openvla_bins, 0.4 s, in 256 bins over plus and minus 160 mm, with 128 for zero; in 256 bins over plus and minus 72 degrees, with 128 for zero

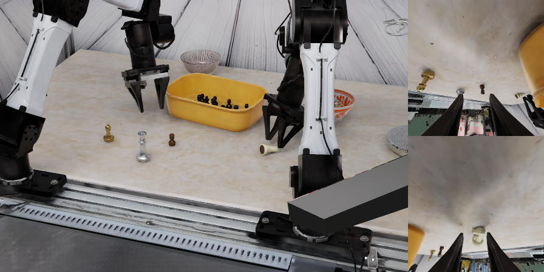R 164 5 1484, -28 91 31, 52 42 -75, 42. L -125 -73 1546, 15 98 11, 93 -18 32, 43. Camera 731, 0 -88 -47

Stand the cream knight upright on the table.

129 128 128 128 128 128 108 89 88 161 142 133 134 116
